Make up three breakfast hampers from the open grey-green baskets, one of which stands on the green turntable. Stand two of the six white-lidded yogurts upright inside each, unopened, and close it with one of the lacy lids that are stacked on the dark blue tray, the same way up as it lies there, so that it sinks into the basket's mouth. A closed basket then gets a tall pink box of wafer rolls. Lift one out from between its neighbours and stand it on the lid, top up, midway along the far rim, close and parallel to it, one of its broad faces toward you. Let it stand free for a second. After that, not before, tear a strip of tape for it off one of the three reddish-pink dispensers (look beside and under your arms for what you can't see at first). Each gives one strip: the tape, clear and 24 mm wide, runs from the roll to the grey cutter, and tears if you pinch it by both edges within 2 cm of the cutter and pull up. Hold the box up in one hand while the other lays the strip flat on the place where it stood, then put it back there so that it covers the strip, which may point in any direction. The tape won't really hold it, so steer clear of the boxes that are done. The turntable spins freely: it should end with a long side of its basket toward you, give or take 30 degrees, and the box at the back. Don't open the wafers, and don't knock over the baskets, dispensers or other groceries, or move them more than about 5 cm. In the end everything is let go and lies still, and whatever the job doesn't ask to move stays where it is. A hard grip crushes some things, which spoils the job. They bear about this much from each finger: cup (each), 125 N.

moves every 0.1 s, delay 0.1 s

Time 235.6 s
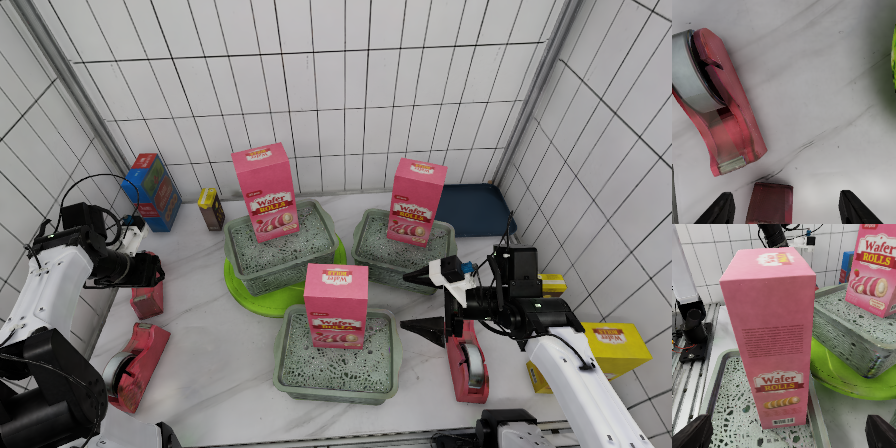C549 R536644333404523514514499599092 L395669356500592539600498505063

L474509496488480501493
L472509499489481501500
L478508497490485502500
L481508494491487501500
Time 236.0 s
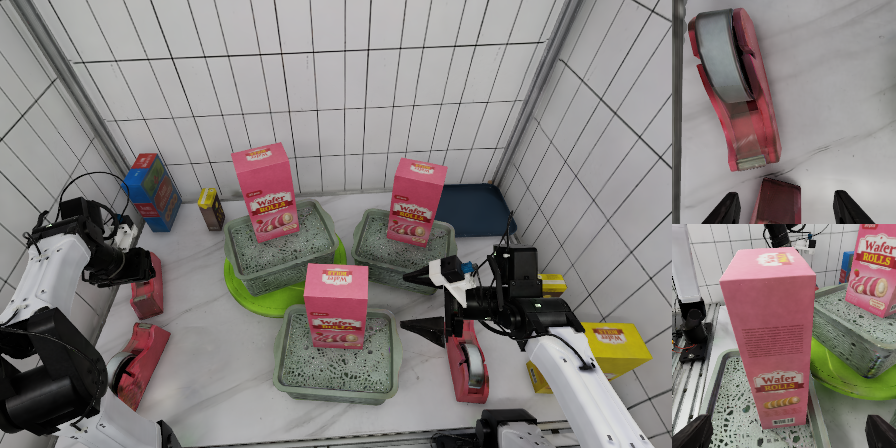C549 R536644333404523514514499599092 L390671358496595531598497520056

L483506494491488501500
L482506496492488501500
L482508496491488501500
L484508495491489501500
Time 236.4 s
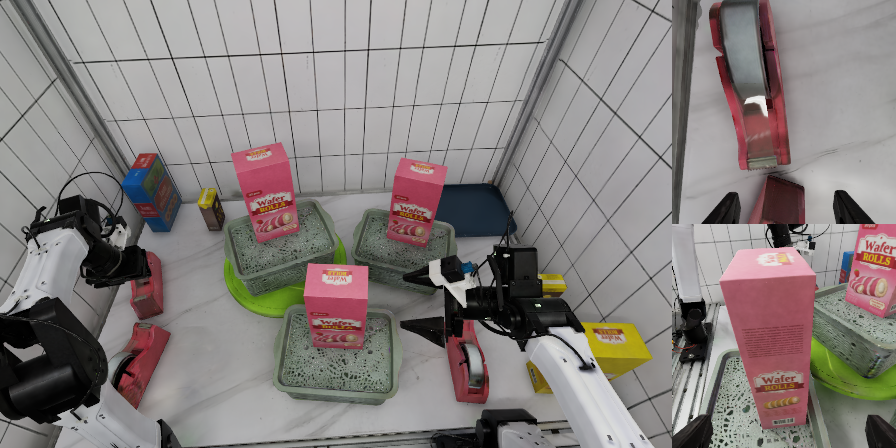C549 R536644333404523514514499599092 L387672358495596527596497529056

L484507495491489501500
L485506494492490502500
L487505493493492502500
L489505493494494502500
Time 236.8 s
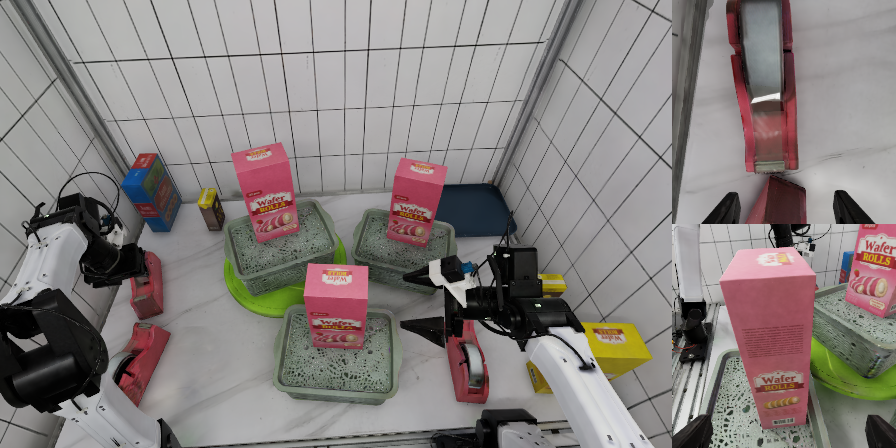C549 R536644333404523514514499599092 L385673359494597523594497535056

L490504493495495502500
L491504494495496502500
L491504494495496502500
L491504494495496502500
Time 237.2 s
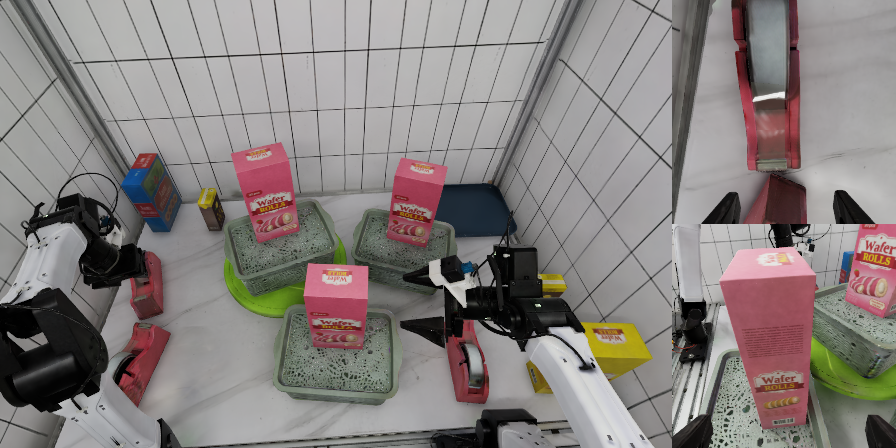C549 R536644333404523514514499599092 L385674358494597522593498537056

L492503495496497502500
L495502496497498502500
L498500498
hold
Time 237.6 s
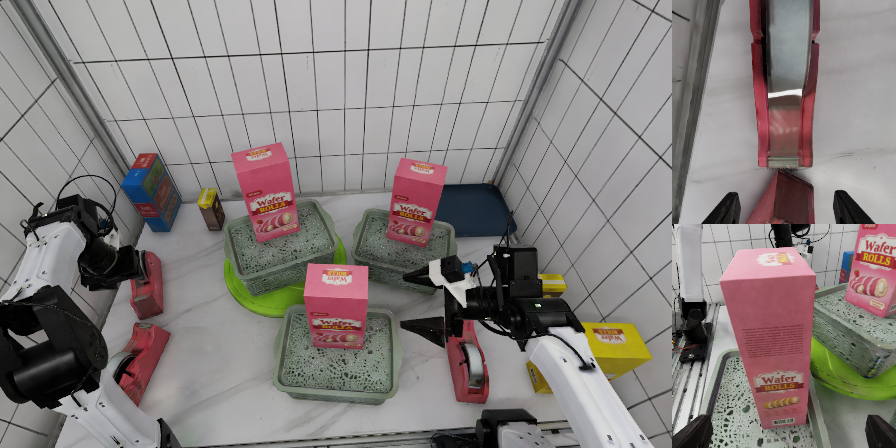C549 R536644333404523514514499599092 L383674357492598518592500540056

hold
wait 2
L500508504
L499514506500502500500
L499521507
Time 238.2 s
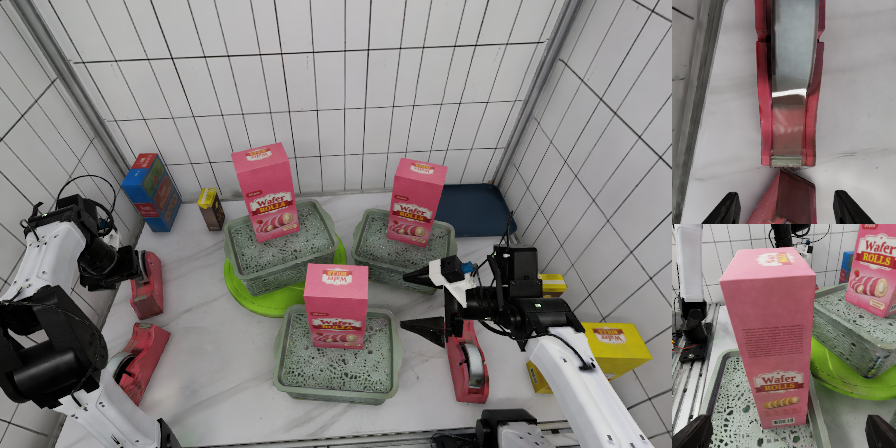C549 R536644333404523514514499599092 L382675357491598517592501540056

L499524507
L500524505
L501520504
L501517503
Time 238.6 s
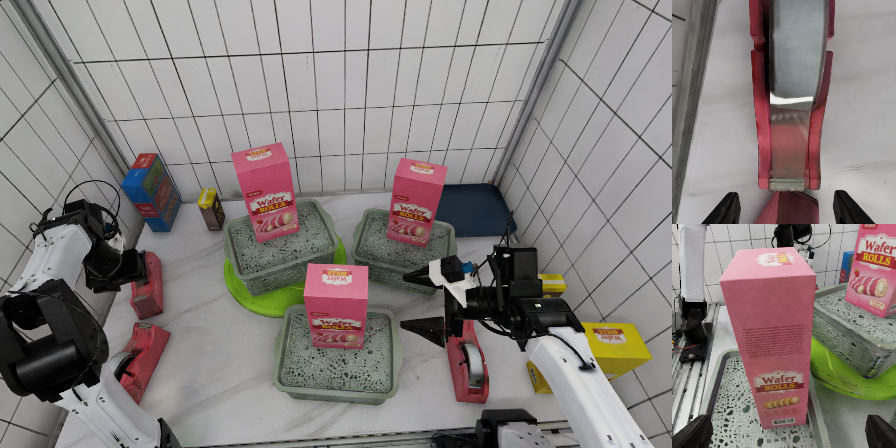C549 R536644333404523514514499599092 L381680359491598517592501540056

L502515501
L502515500
L502516500
L502515500
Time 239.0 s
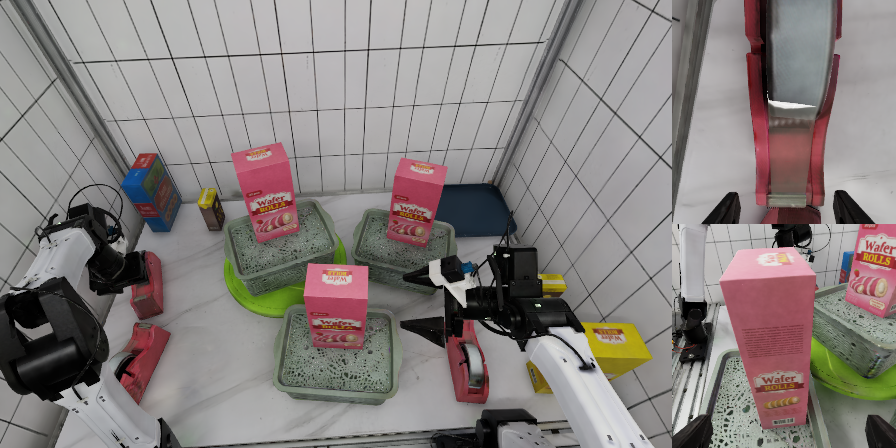C549 R536644333404523514514499599092 L381683359491598517592501540056

L502514500
L502512499
L502509499
L503508498
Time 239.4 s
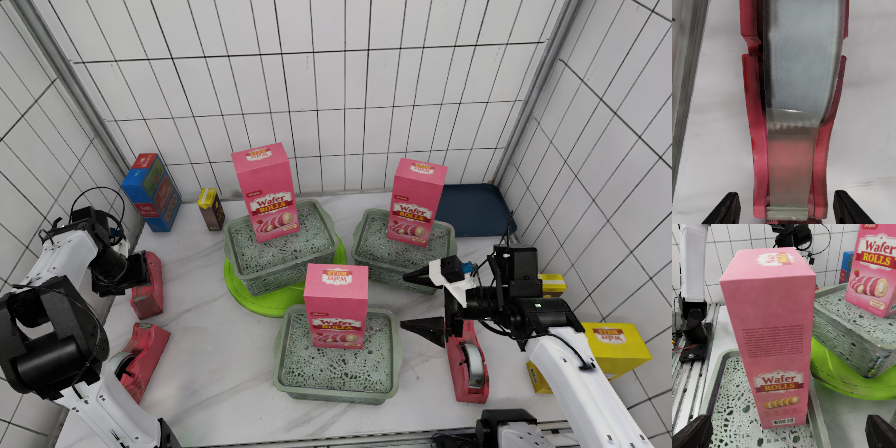C549 R536644333404523514514499599092 L381685360491598518592501540056

L503508498
L503507497
L503507498
L503505498
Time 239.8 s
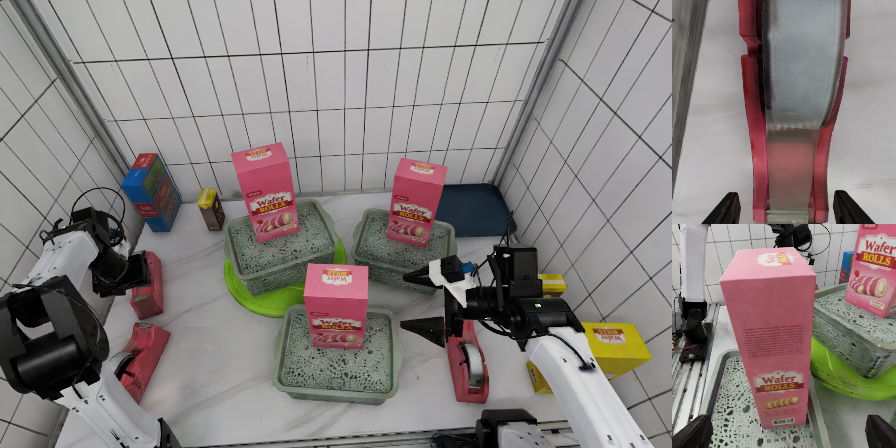C549 R536644333404523514514499599092 L381686360491598518592501540056

L502503499
hold
hold
hold
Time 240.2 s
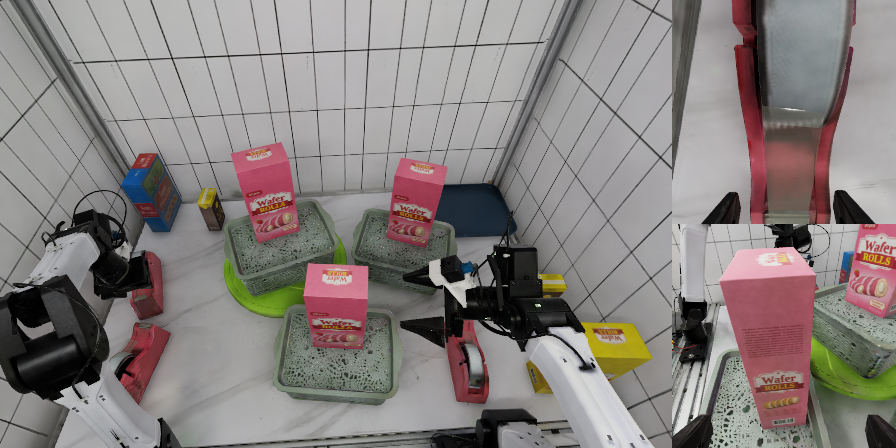C549 R536644333404523514514499599092 L381687359491598517592501540056

hold
L500501500
L500502500
L500502500500501499460
L500501500500501499460
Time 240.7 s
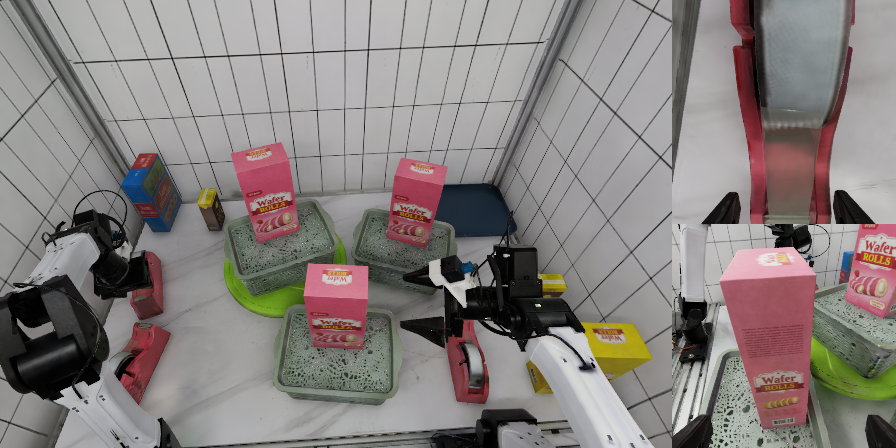C549 R536644333404523514514499599092 L381688359491598517592501539047

L500501500500501499479
L500500500500500500494
L500501500500500500494
L500501500500500500494
L500500500500500500504
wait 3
R493500501500499500500 L500498500
R485500501500497500500 L500495500
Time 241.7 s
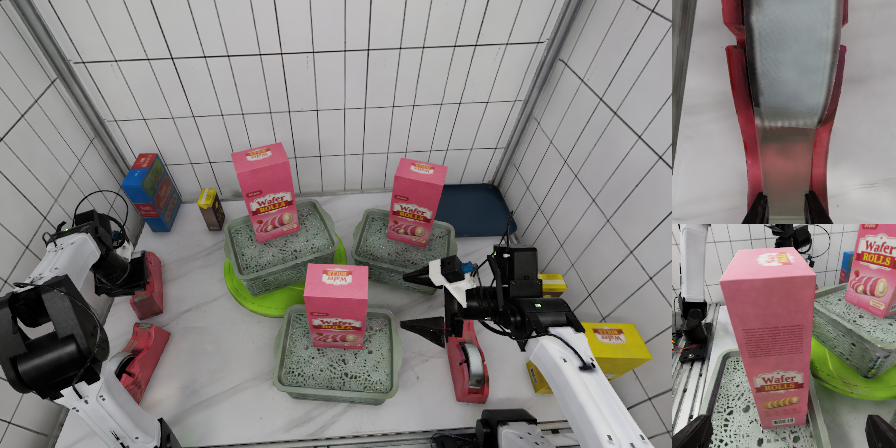C549 R536644333404523514514499599092 L382688359492598517592501538022

R475500502500495500500 L500491500
R469503506499495499500 L500487500
R468505509499497499500 L500483501
R469505512499500499500 L500479502
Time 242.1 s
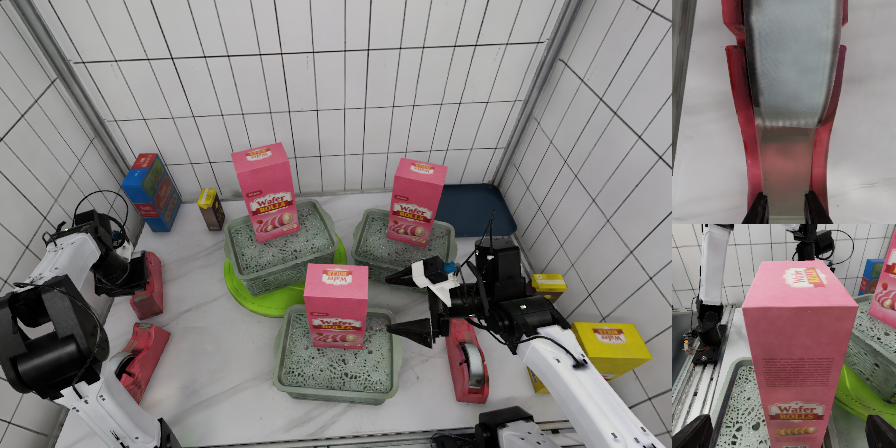C549 R527642331403522503503498600092 L382688359492598517593501538022

R481504512499503499500 L500479502
R484502513500505500500 L500477502
R485502513500506500500 L499476503503500501500
R483504510500505499500 L498475504504500501500
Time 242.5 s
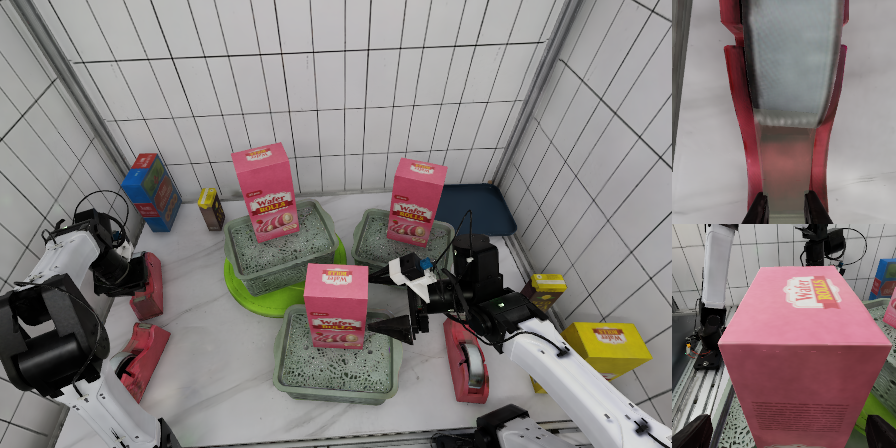C549 R519643332403523500500499600092 L382687358493599515593501538022

R489504509500505499500 L498476505504500501500
R492504510500505499500 L498476506504500502500
R493504510500505500500 L498476506505500502500
R491504509500504500500 L497477506505499502500
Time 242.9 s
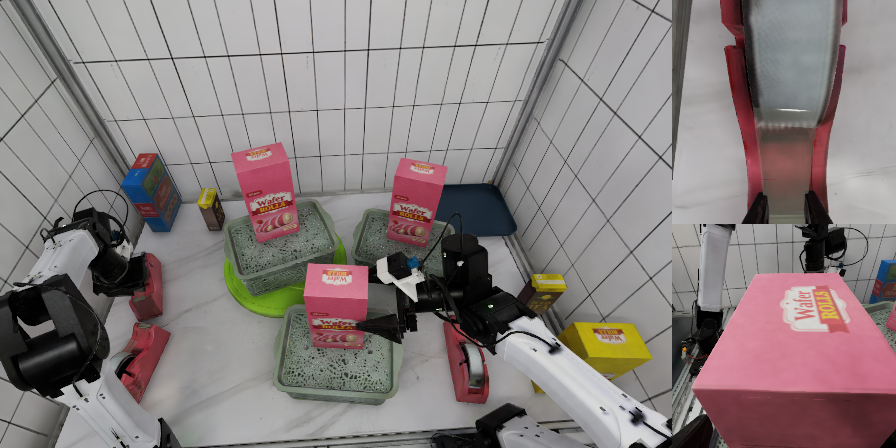C549 R515643333403523501500499600092 L382686358493599514593501538022

R491504508500504500500 L497477506505499502500
R492504508500504499500 L497477506505500502500
R492504508500505499500 L497477507505500502500
R494503508500505500500 L498479506505500502500
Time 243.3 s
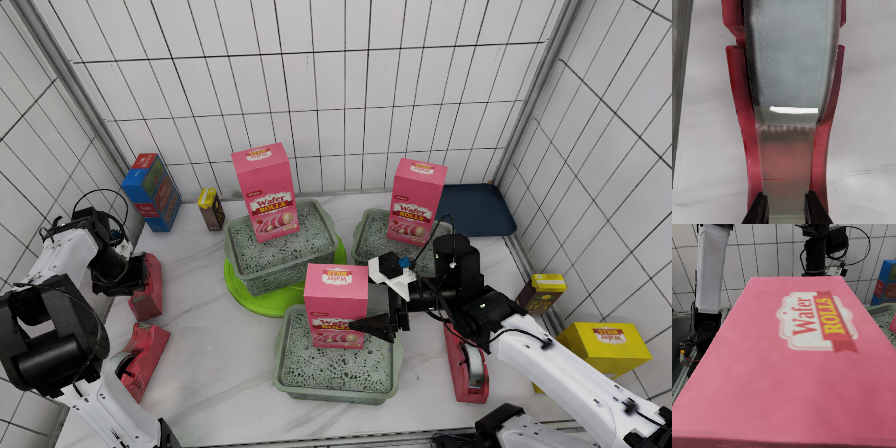C549 R511643333403523500500499600092 L382685358494599513593501538022

R497501507500504500500 L498483505504499502500
R499501507500504500500 L499488503503499501500
R500503507500504500500 L499490502503499501500
R500502506500504500500 L500494501
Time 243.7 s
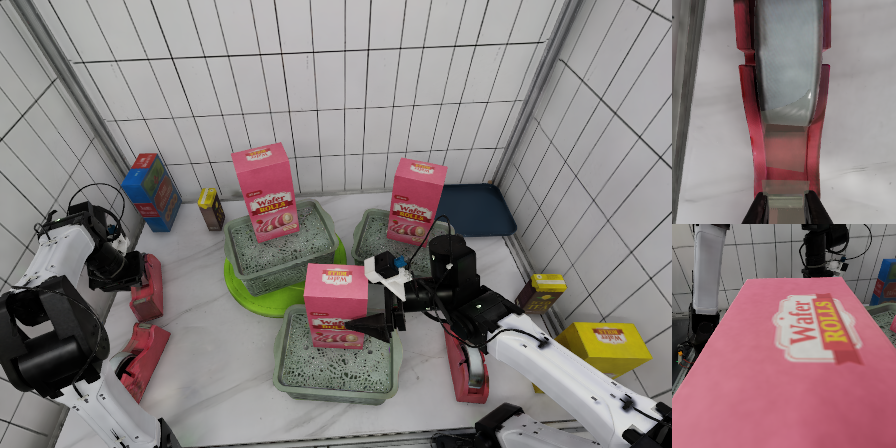C549 R510643333403523501501499600092 L382681359492598517593501537022

R500502506501503500500 L501506498
R500503504 L502514497496500498500
R500504503 L502516497496500498500
R500504501 L502515497496500498500
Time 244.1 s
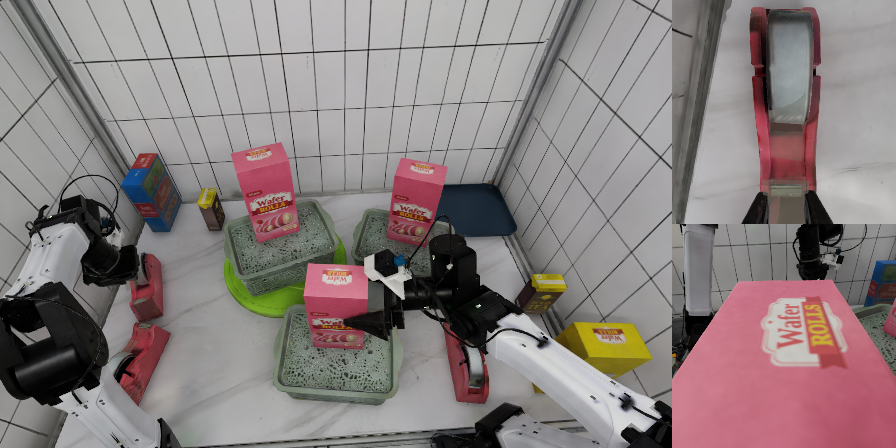C549 R510643335403523503503499600092 L381677360490597521593502538022

L502515497496500498500
L501512498497500498500
L501507499
hold
